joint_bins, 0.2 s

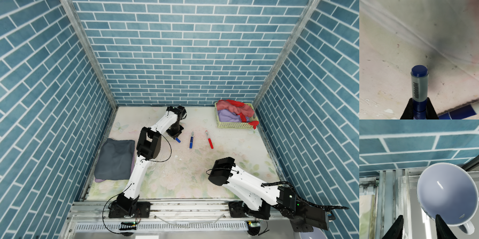R joints -120 26 24 -46 -14 -21, -59 -487 120, -11 -68 -72, -99 8 7, 42. L joints -27 143 129 -77 1 -70, 421 80 47, -3 -1 -100, 67 -74 -1, 17. Camera -125 69 895, 64 -2 -77, -1 -100 2

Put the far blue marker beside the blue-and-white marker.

127 129 129 127 128 128 115 128 130 125 131 129 128 0
